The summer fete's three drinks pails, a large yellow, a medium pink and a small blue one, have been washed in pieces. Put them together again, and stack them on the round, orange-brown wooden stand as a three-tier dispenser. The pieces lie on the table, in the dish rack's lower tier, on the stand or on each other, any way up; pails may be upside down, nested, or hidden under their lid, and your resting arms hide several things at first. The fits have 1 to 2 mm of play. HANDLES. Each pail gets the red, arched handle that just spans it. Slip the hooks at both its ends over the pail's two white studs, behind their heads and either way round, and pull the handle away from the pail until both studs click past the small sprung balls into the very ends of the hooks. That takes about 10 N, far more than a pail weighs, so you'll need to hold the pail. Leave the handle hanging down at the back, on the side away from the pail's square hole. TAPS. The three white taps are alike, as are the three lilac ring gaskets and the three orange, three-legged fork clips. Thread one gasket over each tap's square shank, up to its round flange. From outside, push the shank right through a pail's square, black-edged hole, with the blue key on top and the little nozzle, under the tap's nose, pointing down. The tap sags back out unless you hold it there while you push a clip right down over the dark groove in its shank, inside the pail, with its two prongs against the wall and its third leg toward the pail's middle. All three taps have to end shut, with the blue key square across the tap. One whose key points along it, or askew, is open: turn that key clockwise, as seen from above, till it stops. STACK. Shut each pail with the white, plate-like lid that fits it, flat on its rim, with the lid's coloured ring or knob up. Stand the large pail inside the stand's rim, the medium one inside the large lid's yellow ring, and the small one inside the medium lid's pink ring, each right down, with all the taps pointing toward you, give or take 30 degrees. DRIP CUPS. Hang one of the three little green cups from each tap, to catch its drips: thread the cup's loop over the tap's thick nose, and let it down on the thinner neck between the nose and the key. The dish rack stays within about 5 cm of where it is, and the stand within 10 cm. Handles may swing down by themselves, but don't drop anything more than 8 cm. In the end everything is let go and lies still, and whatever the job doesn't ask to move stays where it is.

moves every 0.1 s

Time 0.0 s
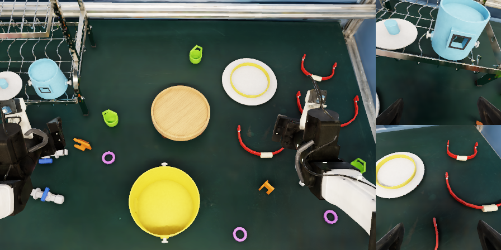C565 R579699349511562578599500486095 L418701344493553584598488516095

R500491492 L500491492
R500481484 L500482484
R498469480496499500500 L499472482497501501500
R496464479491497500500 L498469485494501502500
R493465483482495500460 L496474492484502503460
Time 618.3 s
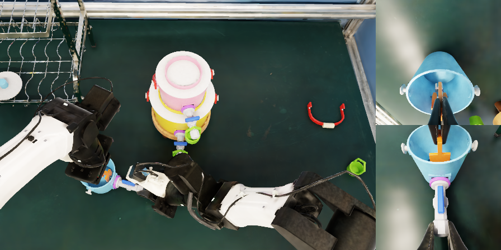C565 R482710306425563520528502596018 L458699314503600498528501596004

hold
L500502499500500499496
L501504499
L501505499
L502505500
L502507501
L502508500
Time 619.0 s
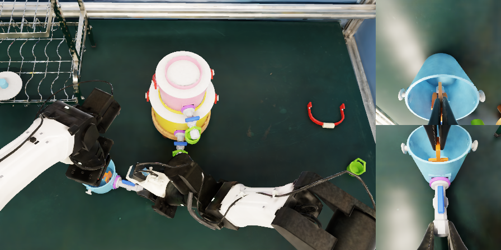C565 R482710306425563520528502596018 L458701313503600498528501596004

L502508500
L502508501
L501509501
L501509500
L501507500
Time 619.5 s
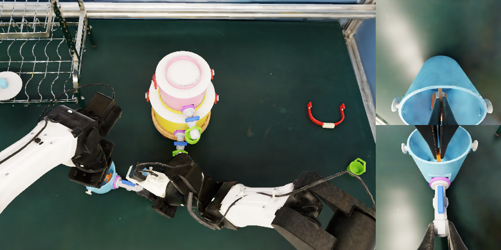C565 R482710306425563520528502596018 L458705313504600498528501596004

L501503500
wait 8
L501499500
L501497499
R500500501500500500514 L501497500501500500514
R500500501500500500514 L501497500501500500509
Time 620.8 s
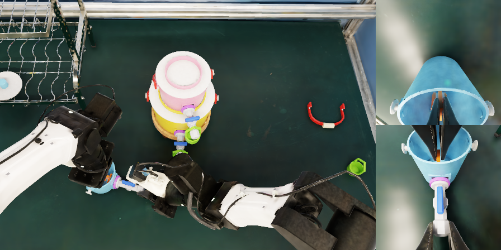C565 R482710306425563520528502596020 L458705313504600498528501596006

R500500500500500500511 L501497500501500500506
L499497500
L499497499
L499497499
L499497500
R507495498 L499489500
R514489495 L499480500
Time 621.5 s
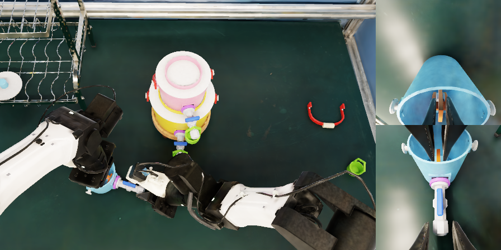C565 R482710306425563520528502596031 L458705313504600498528501596013

R523482492 L499469500
R529477490 L500460502
R523486493 L500469501
R514497493 L498482498
R507507494497498497500 L497493495
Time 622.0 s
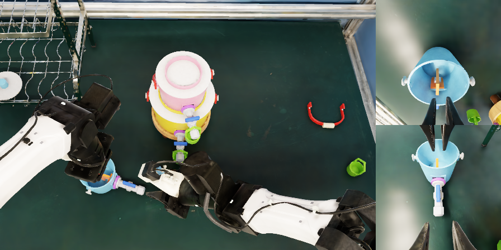C565 R488701305423560522529501596031 L459696313504600500528499596013

R506510494497499497500 L498495497
R505508496498499498500 L499495499
R505506496 L499495500
R504505497 L500495502
R503503499 L500496502
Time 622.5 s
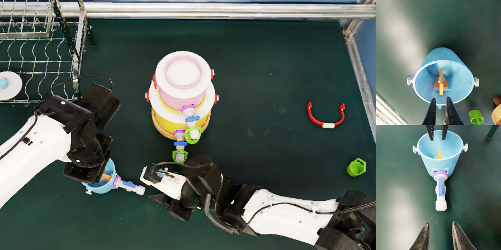C565 R490703303424562520528503596031 L458695312503600498528501596013

L500497502
hold
hold
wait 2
R514495502502501498500 L508497499501503502509
R527489504503502496500 L516494496501507503509
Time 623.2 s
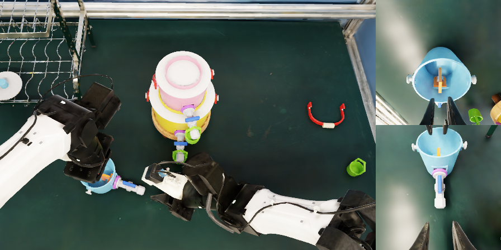C565 R492703304425563521528502596031 L460694313503600500530500595019

R527488504503502496500 L516494496501506503505
R530486502504501495500 L516499495500506505500
R535491498503500493500 L514505494499506507500
R544494495503501490500 L517508494499507508500
R533496495502500492500 L513510495498505506500
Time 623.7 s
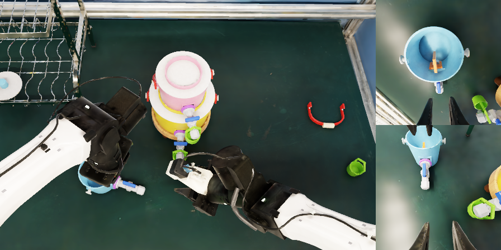C565 R506696306429565528532494594031 L468691311499600503541498591021

R533499496502500491500 L510512495498504506500
R537502498501500488500 L510514495498504506500
R545501500502501487500 L512516495499506507500
R532500498501500490500 L510515496499504506500
R531499502501499488500 L509515497500504505500
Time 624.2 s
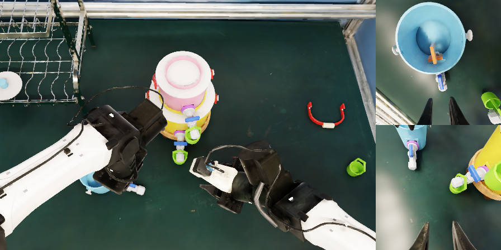C565 R519694308437571533534487593031 L473693308494600503548501588021

R533499506501499486500 L510516498500504504500
R540493514502501484500 L513519497501505505500
R527488512504499488500 L511517498500503504500
R526488515503498487500 L506514501
R530490518502498485500 L502510503
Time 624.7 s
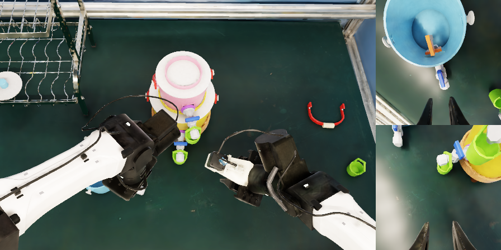C565 R531693313449579534532480593031 L477696307490599504553502585021

R537488525501500483500 L500509504
R528492518500499486500 L500509504
R527495516499498486500 L501509503
R530497518497498485500 L500508503
R536495525497498484500 L500505502
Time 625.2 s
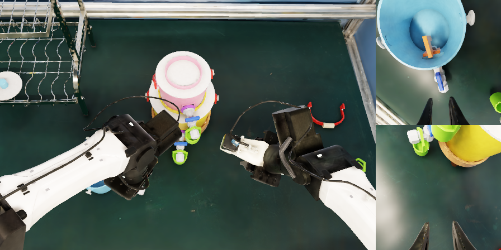C565 R542690321461585535530475592031 L477698307489599503553503585021

R527495520498498487500 L499502501
R527497518497497487500
R529499519495496487500
R536498526495497486500
R528499519496498489500
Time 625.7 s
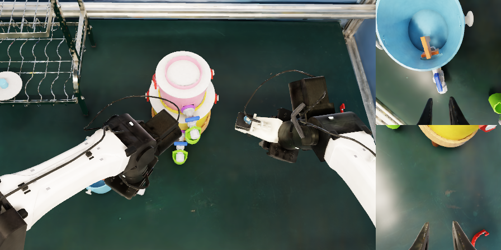C565 R554689334474591533525473593031 L477698308489599504552502585021

R528501515495496489500
R530503515493496489500
R537504522492496488500
R529503516494497490500
R529505512493496491500
